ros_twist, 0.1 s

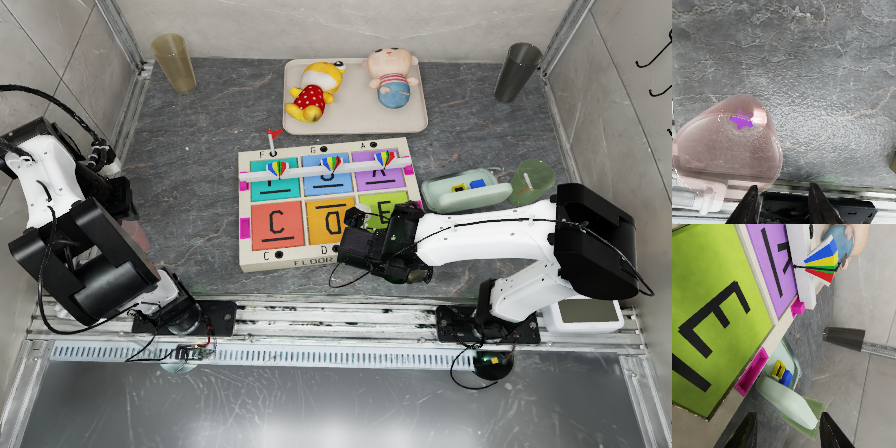R 196 -143 121, 83 -24 -51, 48 -16 86, 39. L 165 416 137, 8 -8 -99, 22 -97 10, 28. Camera -197 -1 840, 45 1 -89, 2 -100 1

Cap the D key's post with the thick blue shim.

right_twist: {linear: {x: 0.160, y: -0.115, z: 0.017}, angular: {x: 0.54, y: 0.61, z: -0.72}}
right_gripper: {position: 0.039}
left_twist: {linear: {x: 0.030, y: -0.220, z: -0.010}, angular: {x: -0.59, y: -0.30, z: 0.04}}
left_gripper: {position: 0.027}
